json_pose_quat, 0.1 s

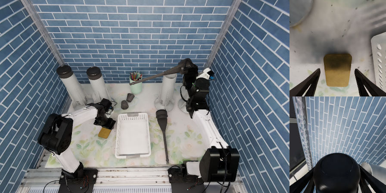R 447 -299 434, 98 6 20, 21 -24 -95, 86. L 304 196 32, 9 -2 -100, -32 -95 -1, 85. Camera -128 -57 881, 64 -2 -77, -1 -100 1
{"right": {"position": [0.447, -0.299, 0.434], "rotation": [0.492, -0.512, 0.371, -0.598], "gripper": 0.086}, "left": {"position": [0.304, 0.196, 0.032], "rotation": [0.002, 0.985, -0.163, 0.047], "gripper": 0.085}}

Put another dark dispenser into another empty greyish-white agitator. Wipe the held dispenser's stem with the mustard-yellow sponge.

{"right": {"gripper": 0.045}, "left": {"position": [0.308, 0.194, 0.097], "rotation": [0.005, 0.985, -0.157, 0.069], "gripper": 0.086}}
